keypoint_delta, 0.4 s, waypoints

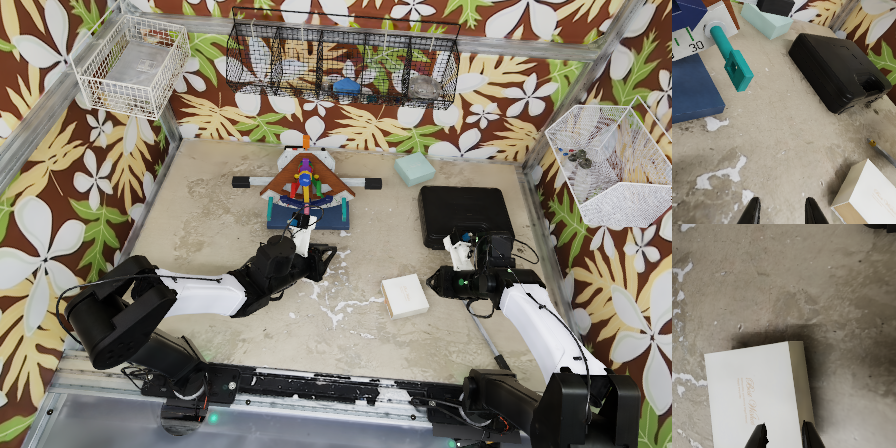R 250 787 385, -42 82 40, 90 42 9, 21. L 3 758 453, 68 36 64, 72 -46 -52, 27. Camera 876, 2 82 57, 100 -3 0

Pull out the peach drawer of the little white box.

R528500465523526474518512481 L513506494502540470496529485
